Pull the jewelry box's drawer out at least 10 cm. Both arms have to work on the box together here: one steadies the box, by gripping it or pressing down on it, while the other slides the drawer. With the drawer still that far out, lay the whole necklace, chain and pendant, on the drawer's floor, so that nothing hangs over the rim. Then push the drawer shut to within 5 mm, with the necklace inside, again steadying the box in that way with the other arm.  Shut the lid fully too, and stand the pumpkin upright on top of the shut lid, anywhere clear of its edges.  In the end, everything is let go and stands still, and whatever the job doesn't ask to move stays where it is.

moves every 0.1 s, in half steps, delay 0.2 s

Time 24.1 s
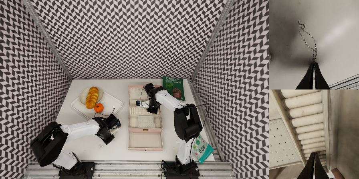C551 R528705362496600509519492598000 L452722319502600502569500428002

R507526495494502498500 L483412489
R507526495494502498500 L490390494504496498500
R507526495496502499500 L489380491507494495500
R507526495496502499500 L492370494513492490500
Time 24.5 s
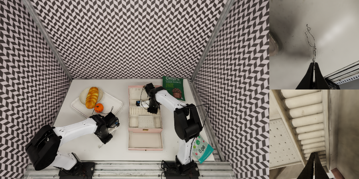C551 R528705362496600509519492598000 L450714318500600500570500428002

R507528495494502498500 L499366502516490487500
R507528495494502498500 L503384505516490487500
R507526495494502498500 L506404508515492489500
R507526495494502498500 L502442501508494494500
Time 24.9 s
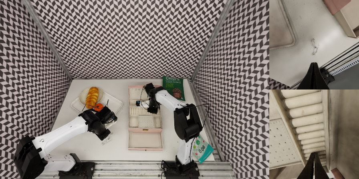C551 R528705362496600509519492598000 L451695319508599508571500430000

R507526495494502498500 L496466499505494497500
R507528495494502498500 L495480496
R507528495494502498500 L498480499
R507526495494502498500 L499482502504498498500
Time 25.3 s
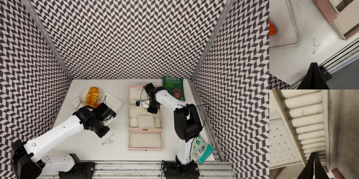C551 R528705362496600509519492598000 L452688320510599511573500431000

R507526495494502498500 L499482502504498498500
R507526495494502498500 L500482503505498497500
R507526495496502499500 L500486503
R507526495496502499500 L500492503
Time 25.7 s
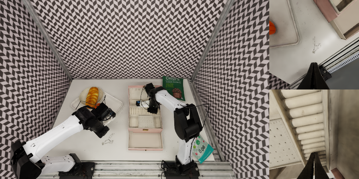C551 R528705362496600509519492598000 L451687320511599511573500432000

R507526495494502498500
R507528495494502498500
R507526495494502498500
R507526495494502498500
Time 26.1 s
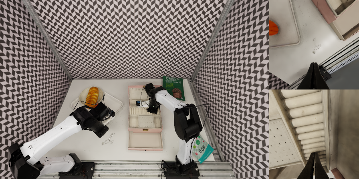C551 R528705362496600509519492598000 L451685320512598513574500433000

R507526495494502498500
R507526495494502498500
R507526495494502498500
R507526495496502499500
R507526495
R507526495494502498500
R507528495494502498500
R507528495494502498500
R507528495494502498500
R507526495494502498500
R507526495494502498500
R507526495494502498500
R507526495494502498500
R507526495494502498500
R507526495496502499500
R507528495496502499500
R507528495494502498500
R507528495494502498500
R508526494494502498500
R507526495494502498500
R507526495494502498500
R507528495494502498500
R507526495494502498500
R507526495494502498500
R507528495494502498500
R507526495494502498500
R507526495494502498500
R507526495494502498500
R507526495496502499500
R507526495496502499500
R507528495494502498500
R507526495494502498500
R507526495494502498500
R507528495494502498500
R507528495494502498500
R507526495494502498500
R507528495494502498500
R507528495494502498500
R507526495494502498500
R507526495494502498500
R507526495494502498500
R507526495494502498500
R507526495496502499500
R507526495496502499500
R507528495494502498500
R507526495494502498500
R507526495494502498500
R507526495494502498500
R507528495494502498500
R507526495494502498500
R507526495494502498500
R507526495494502498500
R507526495496502499500
R507526495496502499500 L512520505500500500514
R507528495494502498500 L522540511500502500514
R507526495494502498500 L529566512497504503526
R507526495494502498500 L528586510492504506518
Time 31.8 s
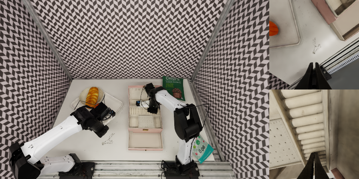C551 R528705362496600509519492598000 L452686321512598514573500432009

R507528495494502498500 L526592506491502508527
R507526495494502498500 L525586505492502506518
R507528495494502498500 L517562501495502503510
R507528495494502498500 L510554498495500503510
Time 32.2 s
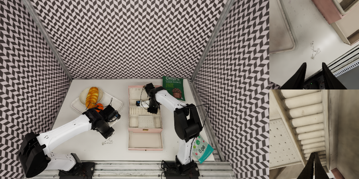C551 R528705362496600509519492598000 L457698322508599509571500430044

R507526495494502498500 L504548495495500503509
R508528494494502498500 L498552490492500506500
R507526495494502498500 L496548489492500506500
R507528495494502498500 L492540488492500506500
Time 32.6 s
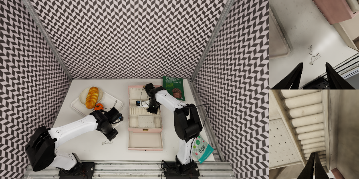C551 R528705362496600509519492598000 L459706323506600507570500429057

R507528495494502498500 L489534485492500506500
R507526495494502498500 L487530484492500506500
R507526495494502498500 L484530482491500508500
R507528495494502498500 L484530482491500508500
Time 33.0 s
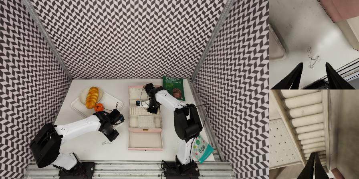C551 R528705362496600509519492598000 L459710323504600505570500429057

R507528495494502498500 L483530480491500508500
R507528495494502498500 L483526483492500506500
R507528495494502498500 L484520484492500506500
R507526495494502498500 L486514486493500505500
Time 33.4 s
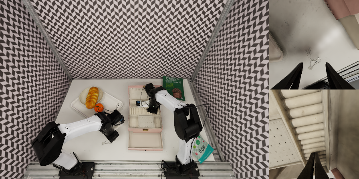C551 R528705362496600509519492598000 L459713322502600503570500429057

R508528494494502498500 L486514486493500505500
R507528495494502498500 L486512486493500505500
R507526495494502498500 L486512486493500505500
R507526495494502498500 L487510487495500503500
R507528495494502498500 L491508489
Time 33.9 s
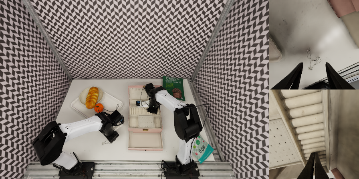C551 R528705362496600509519492598000 L458714321501600502570500429057

R507528495494502498500 L495504493
R507526495494502498500
R507526495494502498500
R507526495494502498500
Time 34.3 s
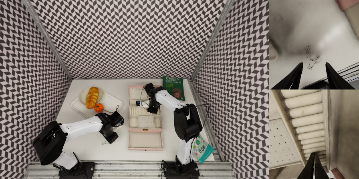C551 R528705362496600509519492598000 L457715320500600500570500429057

R507526495494502498500 L496504499
R507526495494502498500 L496510499
R507526495 L497514497
R507526495 L500516500
R507526495 L503516503
R507526495496502499500 L503516505
R507526495 L503516505
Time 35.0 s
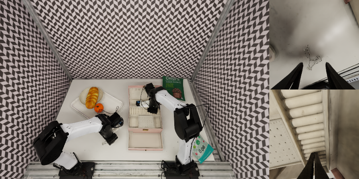C551 R528705362496600509519492598000 L456717319499600499570500428057

R507526495494502498500 L505516507
R507528495494502498500 L505518507
R507526495494502498500 L505518507
R507526495494502498500 L505518507
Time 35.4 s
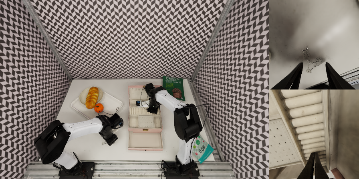C551 R528705362496600509519492598000 L456720318499600499570500428057

R507528495494502498500 L505518507
R507526495494502498500 L506518508
R507526495494502498500 L505518507
R507526495494502498500 L500500500500500500500
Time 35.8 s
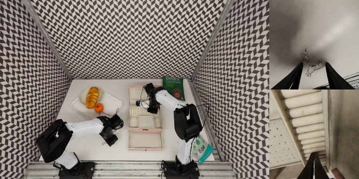C551 R528705362496600509519492598000 L456722318499600499570500428057

R507528495494502498500
R507528495494502498500 L500498500
R507526495494502498500 L500496500
R507526495494502498500 L499494502
R507528495494502498500 L500492503
R507526495494502498500 L500492503
R507526495494502498500 L500492503
R507526495494502498500 L500492503
R507526495494502498500 L500492503
R507526495494502498500 L500492503
R507526495496502499500 L500492503
R507526495 L500492503
R507528495494502498500 L502502504501500498495
R507528495494502498500 L505504507503500497495
R508528494494502498500 L505506507503500497494
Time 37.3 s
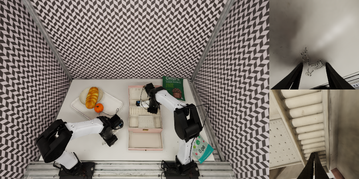C551 R528705362496600509519492598000 L455722318498600498570500428056

R507528495494502498500 L506506505503500497494
R507526495494502498500 L505504504501500498494
R507526495494502498500 L505506504501500498494
R507526495494502498500 L505506504501500498494
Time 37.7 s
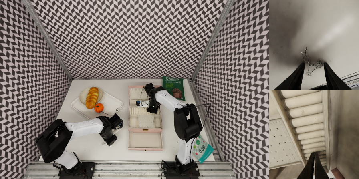C551 R528705362496600509519492598000 L455722318498600498570500428048

R507526495494502498500 L505504504501500498494
R507526495494502498500 L503504503501500498494
R507526495496502499500 L503504503501500498494
R507528495496502499500 L504504501501500498494
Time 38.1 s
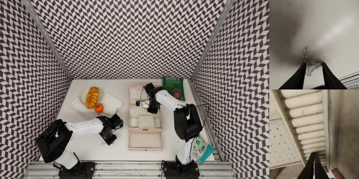C551 R528705362496600509519492598000 L455722318499600498570500428039

R507528495494502498500 L504504501501500498494
R507528495494502498500 L504504501501500498495
R508526494494502498500 L504504501501500498495
R507526495494502498500 L504510501501500498507
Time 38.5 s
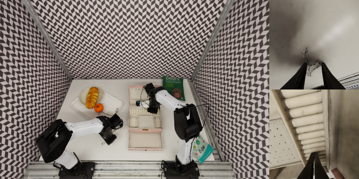C551 R528705362496600509519492598000 L455722318498600498570500428037

R507528495494502498500 L503510503
R507526495494502498500 L502510501
R507526495494502498500 L503510503
R508528494494502498500 L503510503
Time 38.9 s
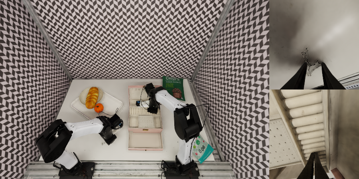C551 R528705362496600509519492598000 L455722318498600498570500428037

R507526495494502498500 L503508503
R507526495494502498500 L503508503
R508526494494502498500 L504506501
R507526495494502498500 L500500500500500500500
R507526495494502498500
R507526495494502498500 L500498500
R507526495496502499500
R507526495
R507528495494502498500
R507528495494502498500
R507526495494502498500
R507526495494502498500
R507528495494502498500
R507528495494502498500
R507526495494502498500
R507526495494502498500 L500498500500500500504
R507526495494502498500
R507526495494502498500
R507526495494502498500
R507526495496502499500
R507526495496502499500 L500496500
R507528495494502498500 L500494500
R507526495494502498500 L500494500
R507528495494502498500 L501494498
R507528495494502498500 L501494498
R507528495494502498500 L500494500
R507528495494502498500 L500494500
R507526495494502498500 L500494500
R507526495494502498500 L500500500
R507526495494502498500
R507528495494502498500
R507526495494502498500
R507526495494502498500
R507526495494502498500
R507526495496502499500
R507526495
R507528495494502498500
R507528495494502498500
R507528495494502498500
R507526495494502498500
R507526495494502498500 L500500500500500500514
R507526495494502498500 L500500500500500500510
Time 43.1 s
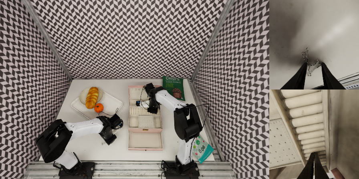C551 R528705362496600509519492598000 L455722318498600498570500428036

R507526495494502498500 L498500499500500500506
R507526495496502499500 L494500495
R507526495496502499500 L492500494
R507526495494502498500 L492500494
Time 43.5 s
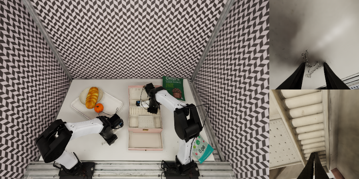C551 R528705362496600509519492598000 L456722319500600500570499428047

R507528495494502498500 L494500495
R507528495494502498500 L494484495
R507526495494502498500 L493470496
R507526495494502498500 L488468493499514502500
R507526495494502498500 L490468497501526498500
R507526495494502498500 L490474499504536495495
R507526495494502498500 L487482500504538495495
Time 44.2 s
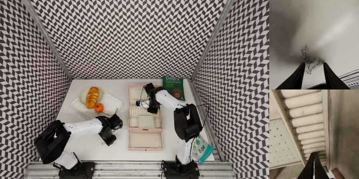C551 R528705362496600509519492598000 L454721317498600498568499426047

R507528495494502498500 L486488498503536497494
R507526495496502499500 L484492494501536498494
R507526495 L484492494503536497500
R507526495494502498500 L487492494503530497500
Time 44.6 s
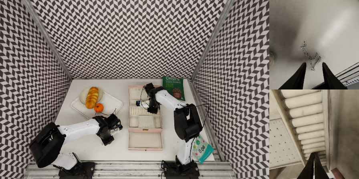C551 R528705362496600509519492598000 L452719317500600499554499416039

R507528495494502498500 L491492498503520497500
R507526495494502498500 L499492502501512498500
R507526495494502498500 L499494502501506498500
R507526495494502498500 L499494502
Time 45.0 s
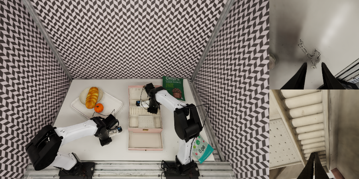C551 R528705362496600509519492598000 L450719316500600500543500410036

R507526495494502498500 L499494502
R507526495494502498500 L500494500
R507526495494502498500 L500496500
R507526495496502499500
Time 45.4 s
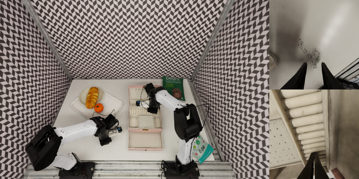C551 R528705362496600509519492598000 L450718317501600500541500409036

R507526495
R507528495494502498500
R507528495494502498500 L500504500
R507526495494502498500 L500510500
R507526495494502498500 L500514500
R507526495494502498500 L502518501
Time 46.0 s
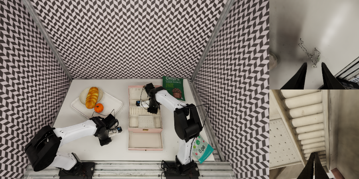C551 R528705362496600509519492598000 L450718316500600500541500409036

R507526495494502498500 L505520504
R507526495494502498500 L506518505
R507526495496502499500 L506522505
R507526495496502499500 L505524504
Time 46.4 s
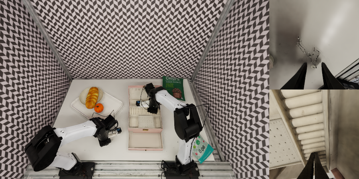C551 R528705362496600509519492598000 L449719316500600499541499409036

R507528495494502498500 L505528504
R507528495494502498500 L505528504
R507528495494502498500 L506528505
R507526495494502498500 L506526505
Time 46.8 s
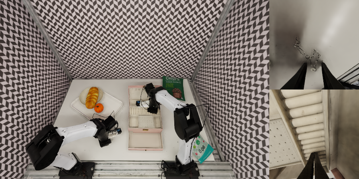C551 R528705362496600509519492598000 L449722315500600499541499409036

R507526495494502498500 L500500500
R507526495494502498500
R507526495494502498500 L500498500
R507528495494502498500
R507526495496502499500
R507526495496502499500
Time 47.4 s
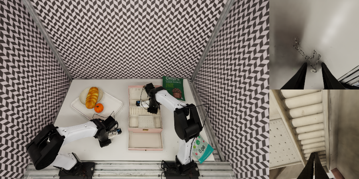C551 R528705362496600509519492598000 L449722315500600500541500409036

R507528495494502498500
R507526495494502498500
R507526495494502498500 L502504501
R507526495494502498500 L502504501
R507528495494502498500 L500504500
R507528495494502498500
R507526495494502498500 L500516500
R507526495494502498500 L502520501
R507526495494502498500 L502520501
R507526495494502498500 L502518501
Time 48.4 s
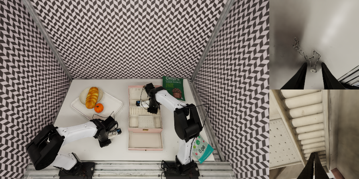C551 R528705362496600509519492598000 L449722315500600500541499409036

R507526495494502498500 L502516501500500500495
R507526495496502499500 L502516501500500500495
R507528495496502499500 L502516501499500502494
R507526495494502498500 L500516500499500502494
R508528494494502498500 L500516500499500502494
R507526495494502498500 L498516499499500502494
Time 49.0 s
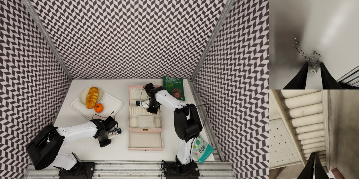C551 R528705362496600509519492598000 L449722315501600500541500409029

R508528494494502498500 L498516499499500502494
R507528495494502498500 L498516499499500502494
R507526495494502498500 L498516499497500503494
R507526495494502498500 L497516497497500503494
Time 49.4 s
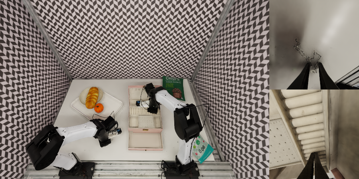C551 R528705362496600509519492598000 L450722316501600500541500409021

R507526495494502498500 L497516497497500503494
R507528495494502498500 L497516497497500503494
R507528495494502498500 L497516497497500503495
R507526495494502498500 L495516496497500503495
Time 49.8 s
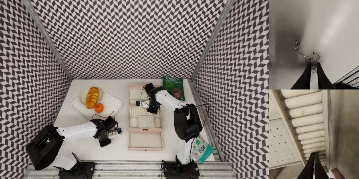C551 R528705362496600509519492598000 L450722316502600500541500409012

R507526495494502498500 L495516496497500503495
R507526495494502498500 L495516496498500506495
R507526495494502498500 L495514496
R507526495494502498500 L495514496
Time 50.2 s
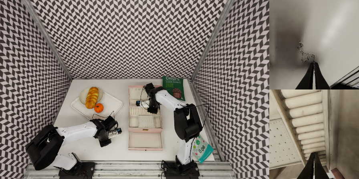C551 R528705362496600509519492598000 L450722316502600501541500409003

R507526495496502499500 L494514495
R507526495 L495514496498500506507
R507526495494502498500 L494514498
R507528495494502498500 L494514498
R507528495494502498500 L493512496
R507526495494502498500 L494512498
R507526495494502498500 L493512496
R508528494494502498500 L494510498
R507528495494502498500 L495510496
R507528495494502498500 L500500500500500500500
R507526495494502498500
R507526495494502498500
R507528495494502498500
R507528495494502498500
R507528495494502498500
R507526495494502498500
R507526495494502498500
R507528495494502498500
R507528495494502498500
R507526495494502498500
R507526495494502498500
R507528495494502498500 L495490493497500503500
R507526495494502498500 L489478488495500506500
R507526495494502498500 L495468496499500502500
R507526495494502498500 L503458505501500498500
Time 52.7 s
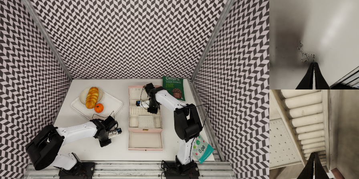C551 R528705362496600509519492598000 L450722316502600500541500409002

R507526495494502498500 L509464511504500495500
R507526495496502499500 L511472512504500495500
R507528495494502498500 L508482506
R507528495494502498500 L506484505
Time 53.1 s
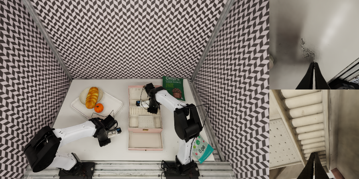C551 R528705362496600509519492598000 L449719315501600500541499409002

R508528494494502498500 L509484508
R507526495494502498500 L509484508
R507526495494502498500 L509486508
R507528495494502498500 L506490505
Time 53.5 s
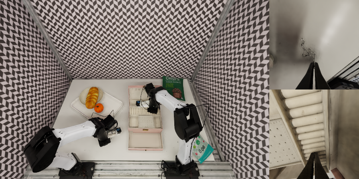C551 R528705362496600509519492598000 L449718315501600499541499409002

R507526495494502498500 L503496503
R507528495494502498500
R507526495494502498500
R507528495494502498500
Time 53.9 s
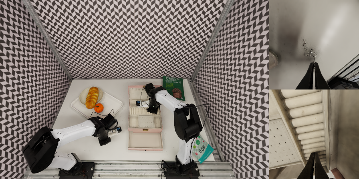C551 R528705362496600509519492598000 L450717316503600501541500409002

R507526495494502498500
R507526495494502498500
R507526495494502498500
R507526495494502498500
R507526495494502498500
R507526495
R507526495
R507526495
R507526495496502499500
R507528495496502499500
R507528495494502498500
R507528495494502498500
R507528495494502498500
R507528495494502498500
R507526495494502498500
R507526495494502498500
R507526495494502498500
R507526495494502498500
R507526495494502498500
R507526495496502499500
R507526495
R507526495494502498500
R507528495494502498500
R507526495494502498500
R507526495494502498500
R507526495494502498500
R507526495494502498500
R507526495494502498500
R507526495496502499500
R507526495
R507528495494502498500
R507528495494502498500
R507526495494502498500
R507526495494502498500
R507526495494502498500
R507528495494502498500
R507526495494502498500
R507528495494502498500
R507526495494502498500
R507526495494502498500
R507526495494502498500
R507526495494502498500
R507526495494502498500
R507526495494502498500
R507526495
R507526495
R507526495
R507528495496502499500
R507526495496502499500
R507528495494502498500
R507528495494502498500
R508528494494502498500 L489480488496500505500
R507528495494502498500 L480458478492500509500
R507526495494502498500 L481434479495496506500
R507526495494502498500 L487418484500494500500
